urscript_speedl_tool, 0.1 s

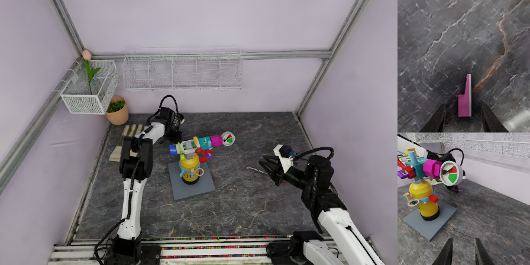R 248 638 387, -69 24 68, 70 0 71, 28. L -119 859 670, 26 87 42, 85 0 -52, 42. Camera 878, 0 77 63, 100 0 0

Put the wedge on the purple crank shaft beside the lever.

speedl(in_tool([0.000, 0.000, 0.000, 0.00, 0.00, 0.00]), a=5) # right
rq_move(178) # right
speedl(in_tool([0.012, -0.002, 0.005, 0.00, 0.00, 0.00]), a=5) # left
rq_move(152) # left
